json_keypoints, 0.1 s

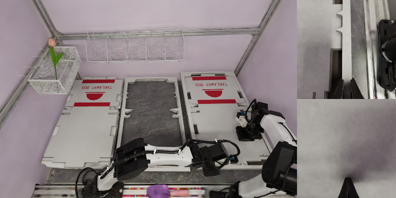R 277 -382 82, 4 1 -100, 8 -100 0, 0. L 125 -227 84, 4 -59 -81, -100 -9 1, 12. Camera -93 46 876, 60 8 -79, 9 -100 -3
{"right": {"points": [271.5, -382.5, 202.2, 275.8, -371.8, 82.3, 277.5, -391.7, 82.3]}, "left": {"points": [119.3, -157.0, 180.5, 108.5, -228.8, 83.7, 140.7, -226.0, 83.4]}}

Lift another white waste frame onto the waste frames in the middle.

{"right": {"points": [267.8, -381.6, 178.1, 261.4, -367.7, 58.7, 263.2, -387.6, 57.9]}, "left": {"points": [122.4, -160.2, 230.4, 121.6, -245.7, 145.6, 141.5, -243.9, 146.0]}}
